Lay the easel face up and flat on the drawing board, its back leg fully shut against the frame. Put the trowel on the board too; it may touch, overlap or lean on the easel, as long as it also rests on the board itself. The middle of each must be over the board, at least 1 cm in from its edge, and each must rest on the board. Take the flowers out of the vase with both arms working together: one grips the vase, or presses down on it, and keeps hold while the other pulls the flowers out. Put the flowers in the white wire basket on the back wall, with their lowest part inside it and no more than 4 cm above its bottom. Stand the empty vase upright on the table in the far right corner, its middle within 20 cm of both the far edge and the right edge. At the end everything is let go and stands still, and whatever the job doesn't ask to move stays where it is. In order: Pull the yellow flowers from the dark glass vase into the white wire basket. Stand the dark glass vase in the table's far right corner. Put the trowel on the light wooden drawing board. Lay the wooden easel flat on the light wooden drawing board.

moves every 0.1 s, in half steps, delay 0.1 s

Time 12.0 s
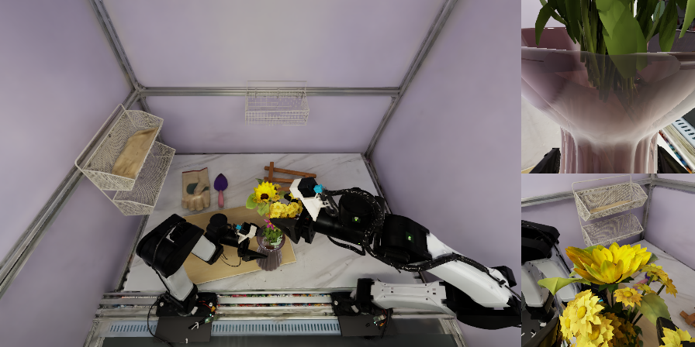C550 R514611319415527545548503588074 L509686322598503478478499402070

R546428520503528499500
R562446537503544499500
R572474556502560496500
R578488571499572497500
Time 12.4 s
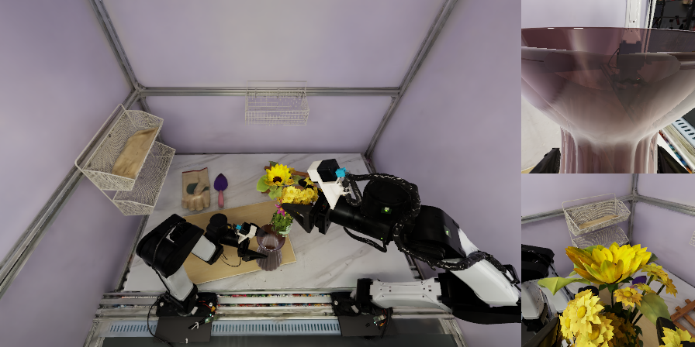C550 R522600322423526558561501580074 L509686322598503478478499402070

R567496567498566499500
R554498556499556502500
R535494537501536503500
R521490520502522505500
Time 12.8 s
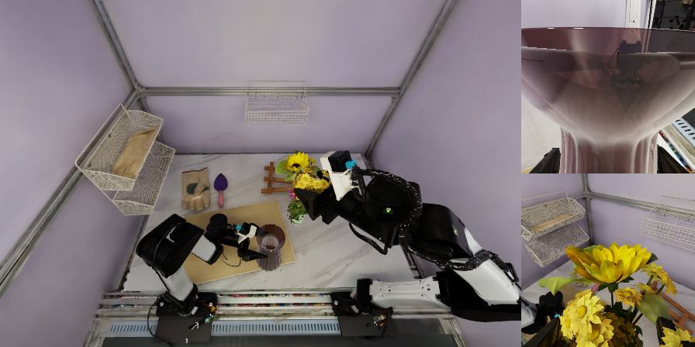C550 R530601330442528577580499560073 L509686322598503478478499402070

R508486511502512505500
R503486508501508507500
R500486504501506507500
R498486504501504507500
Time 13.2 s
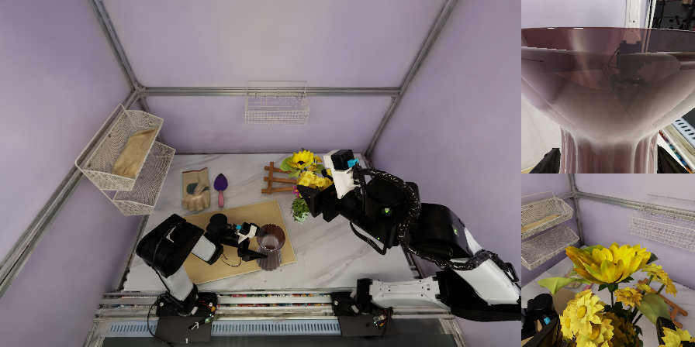C550 R532601331445528579582499557073 L509686322598503478478499402070

R498486504502502505500
R496490503
R497492501
R497494501
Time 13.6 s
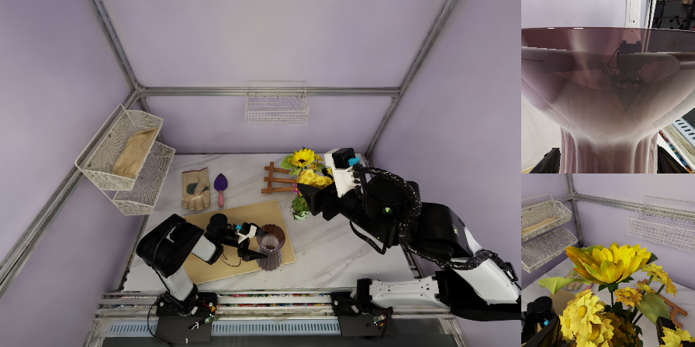C550 R532600331446527580583500556073 L509686322598503478478499402070

R497494501
R497496501
hold
hold
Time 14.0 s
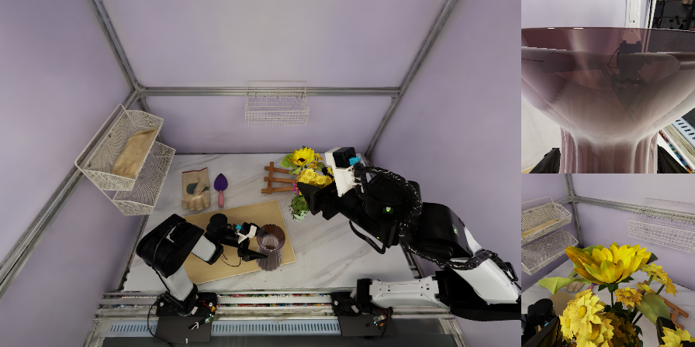C550 R532599331446526580583501556073 L509686322598503478478499402070

hold
hold
hold
R504500514499502506500 L500500500500498500524
R506500528499502511500 L500500500500498500524
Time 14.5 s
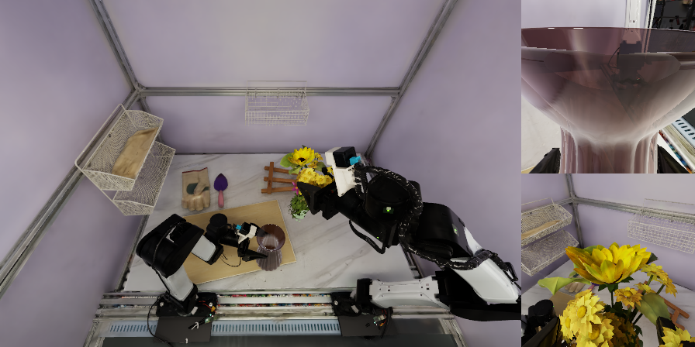C550 R531599331445526580583501556073 L509686321598503478478499402078

R513500561498504526500 L499498502501498498515
R519502585496502538500 L500496504
R522494609495500556500 L494494506503496499500
R513482620497494571500 L488496505501494503500
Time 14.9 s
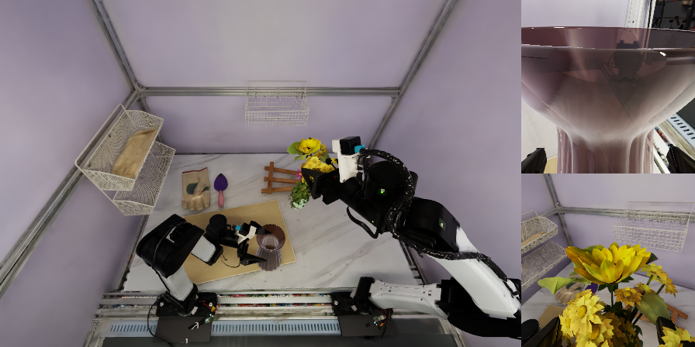C550 R538601347452521585588514546073 L509685321598503478478499402092

R505474627498490580500 L478494504500490504500
R500468629501488584500 L469494508501484507500
R498468632502488587500 L460498508500480509500
R504466633503492588500 L456504506498478512500
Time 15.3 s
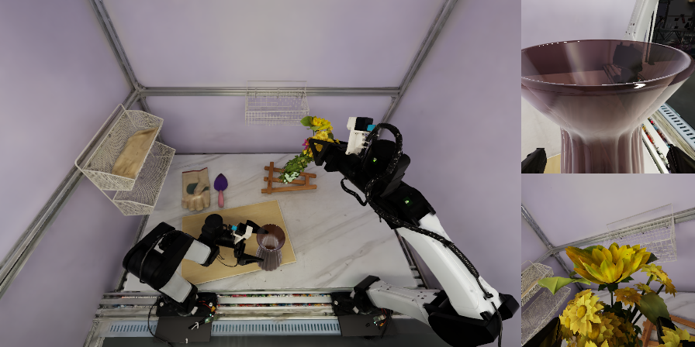C550 R544601371453505588579548539073 L505682321599504483483502401092

R514464636503494588500 L451508503494476515500
R521462636503498588500 L447510502492474516500
R527462637504500586500 L443518509485468519495
R531452634506502582500 L441528514480464521495
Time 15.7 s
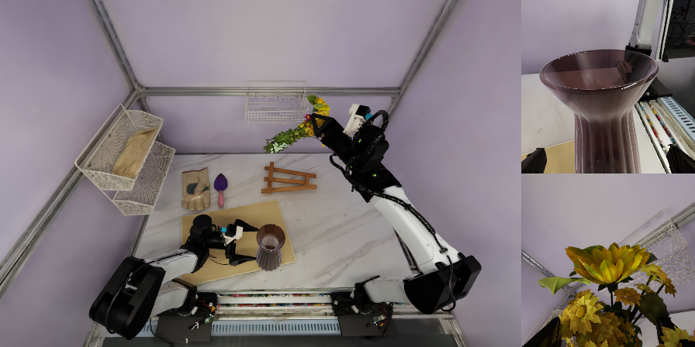C550 R548603397459491591555577532073 L497678321600508497497506400091

R529442624510502571500 L439540538471454525491
R529440617509502559500 L436550557463446528493
R521450610510500541500 L436556586456434531490
R516464610506500528500 L435550610458426532493
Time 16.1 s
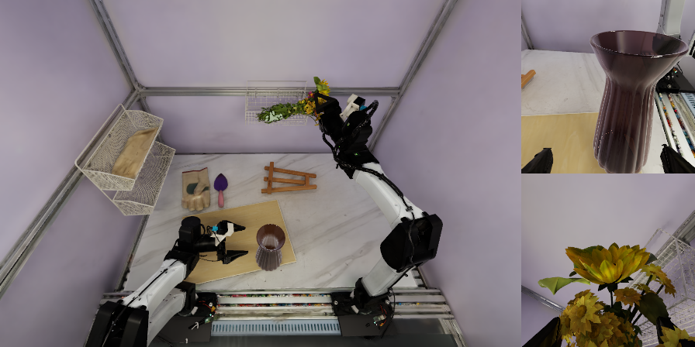C550 R551598420466478591531589533073 L487683328596520521523494403079

R510482609503500515500 L432544625457418534490
R507498608499500506500 L427544633456410536493
R500520595492500494500 L421542637456404536490
R495538583488500485500 L417540640455400537493
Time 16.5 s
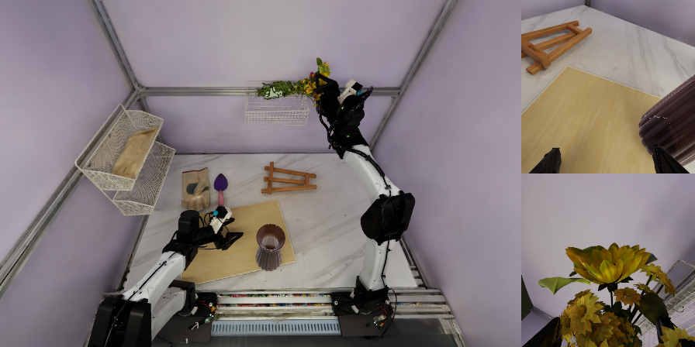C550 R552592437469470590525589538073 L478689346576542550561483422067

R486558561484500471500 L416540639457400538490
R481570544483502459500 L412538637460398538493
R480576530482504452500 L405536633462398539490
R478572520485504451500 L403536628463400537493
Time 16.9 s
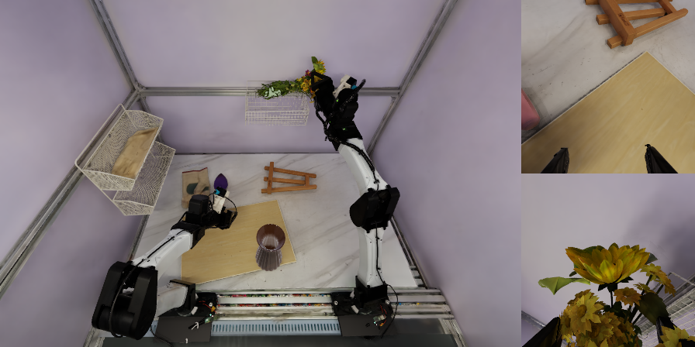C550 R550597444467478592537587534073 L468696367539566563591483461054

R483564516487502459500 L409532613466410534500
R485554512488500467500 L416530596470418532500
R485542510492498477500 L432524561477438526500
R486534509492498485500 L445520539482452522500
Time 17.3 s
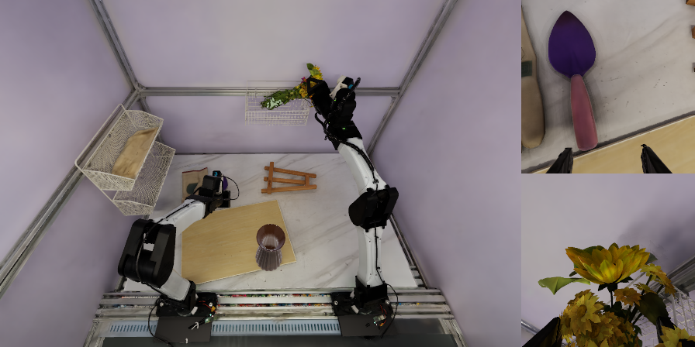C550 R550602445467486593550581530073 L458700385505579561600493501051

R486530506492496489500 L463512514487470516500
R487526507493496492500 L477508506492482511500
R487524507495496493500 L486504501495490509500
R486524506495496493500 L489502503497492505500
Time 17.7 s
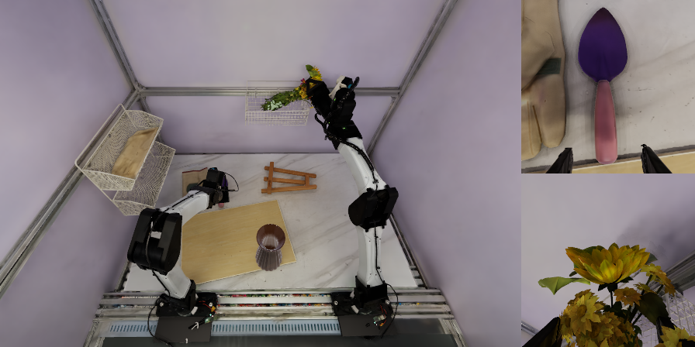C550 R550603445467487593552580529073 L455701386495582557599498512051

R488524505494496494500 L493500505499494506500
R489516503 L494500508499496506500
R496506500 L496500507
L497500505
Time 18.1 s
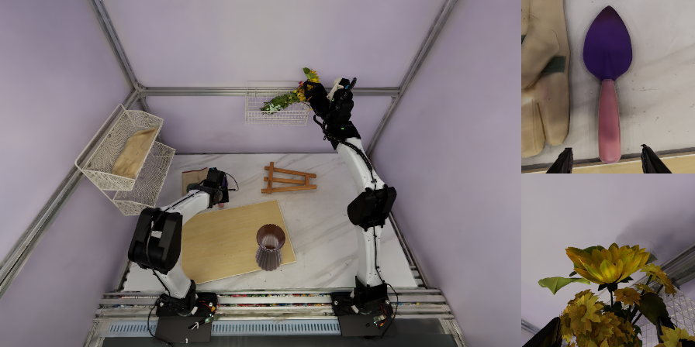C550 R548605446465490593553580528073 L454701386493582556599500513051

hold
hold
hold
hold
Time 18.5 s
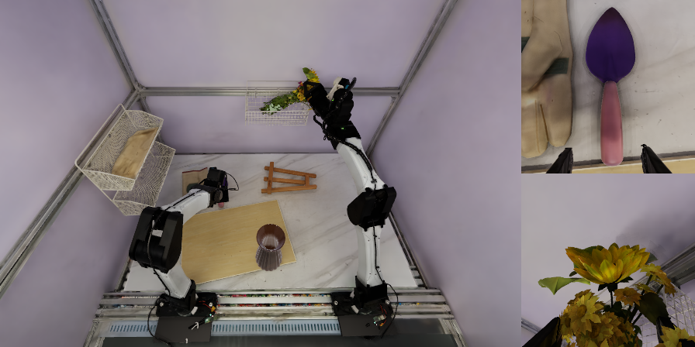C550 R548605446465490593553580529073 L454701386491582556599501514051

hold
R500502500500502500520
R500502500500502500520
R500502500500502500513
hold
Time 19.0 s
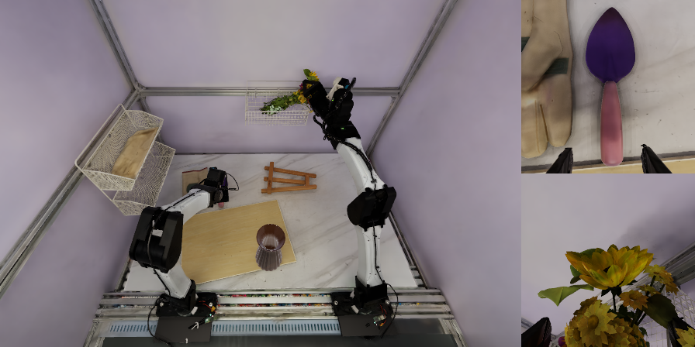C550 R548606446465490593553580528092 L454701386491582556599501514051

hold
R501496498
R502494496
R503492495
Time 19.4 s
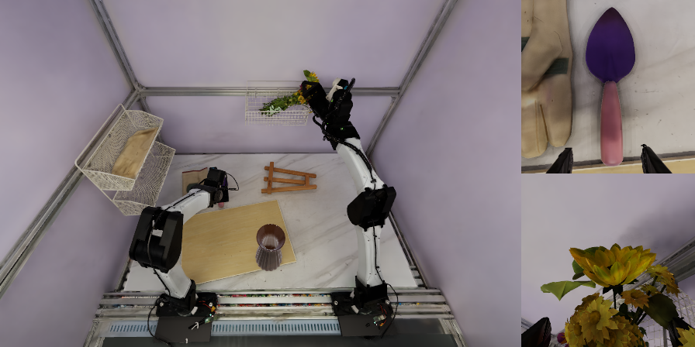C550 R548607446465492593553580528092 L454701386491582556599501514051

R507488483
R511480470
R522470446506500501500
R528454425510500503500
